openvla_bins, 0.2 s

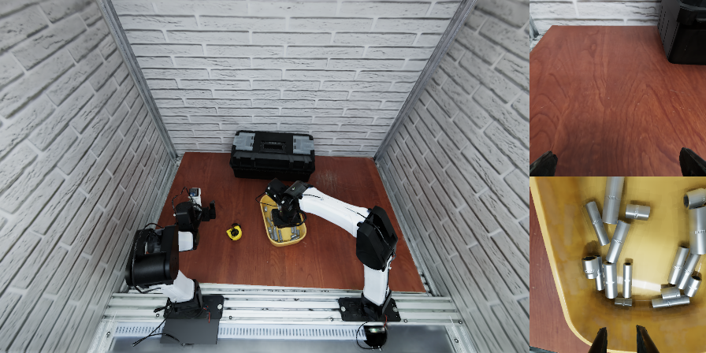R 70 195 854, -12 59 80, 98 -7 19, 22. L -276 117 942, 1 -44 90, 100 1 -1, 93. Camera 891, 1 -63 -78

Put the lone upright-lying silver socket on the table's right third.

127 143 148 120 124 132 57 128 128 128 128 128 128 255
